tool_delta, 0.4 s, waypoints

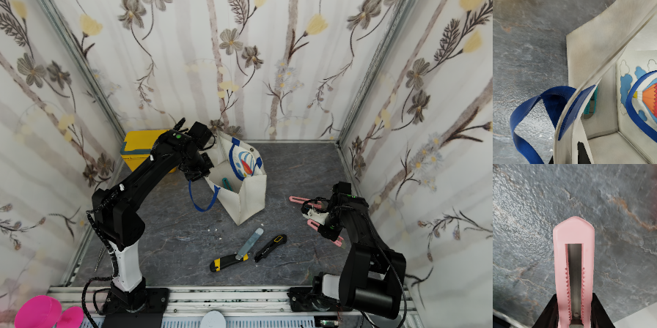R 305 817 339, 3 100 8, 59 -8 80, 28. L -153 689 504, 14 96 23, 87 -23 45, 13. Camera 892, 1 78 63, 100 -1 0

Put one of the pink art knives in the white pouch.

R537495425493507489472 L500499500500500500487
